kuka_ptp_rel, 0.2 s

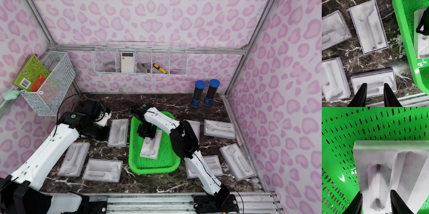R joints 41 142 127 -78 -3 54, 348 14 48, -7 -1 -100, -23 -97 2, 39. L joints -17 79 76 -68 0 0, 284 214 206, 31 -10 -95, -30 -95 0, 26. Camera -109 -32 876, 64 -4 -77, -5 -100 1

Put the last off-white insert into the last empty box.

R: PTP_REL {A1 -0.02, A2 -0.06, A3 -0.16, A4 0.12, A5 0.00, A6 -0.03}
R: GRIP(0.0)
L: GRIP(26.7)
